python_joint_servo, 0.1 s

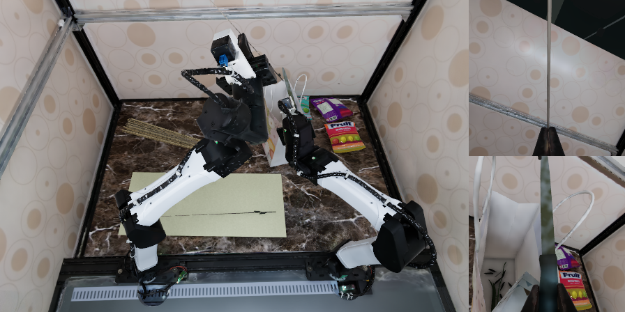R joints 33 79 63 -5 42 -13, 403 -173 297, 94 -17 -28, -3 -89 45, 17. L joints -64 106 129 20 -61 14, 306 5 641, 94 7 34, -8 -91 40, 1. Camera -172 27 985, 53 -1 -85, -1 -100 0
right.servo_j([0.583, 1.383, 1.096, -0.089, 0.733, -0.234])
right.gripper.move(0.017)
left.servo_j([-1.117, 1.849, 2.253, 0.343, -1.067, 0.240])
left.gripper.move(0.001)

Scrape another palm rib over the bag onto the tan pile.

right.servo_j([0.562, 1.327, 1.100, -0.140, 0.684, -0.264])
right.gripper.move(0.000)
left.servo_j([-1.103, 1.795, 2.162, 0.360, -1.059, 0.223])
left.gripper.move(0.000)
